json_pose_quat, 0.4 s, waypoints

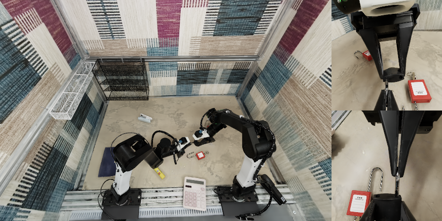R 266 -128 94, -29 64 -71, 91 41 0, 32. L 255 -73 99, 35 -92 -18, -93 -33 -12, 4. Camera -118 64 884, 63 0 -77, -3 -100 -2
{"right": {"position": [0.266, -0.128, 0.094], "rotation": [0.318, -0.502, -0.778, -0.206], "gripper": 0.032}, "left": {"position": [0.255, -0.073, 0.099], "rotation": [0.328, 0.605, -0.475, 0.549], "gripper": 0.004}}

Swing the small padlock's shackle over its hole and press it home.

{"right": {"position": [0.265, -0.129, 0.092], "rotation": [0.315, -0.508, -0.777, -0.198], "gripper": 0.018}, "left": {"position": [0.246, -0.068, 0.092], "rotation": [0.446, 0.798, -0.062, 0.400], "gripper": 0.000}}
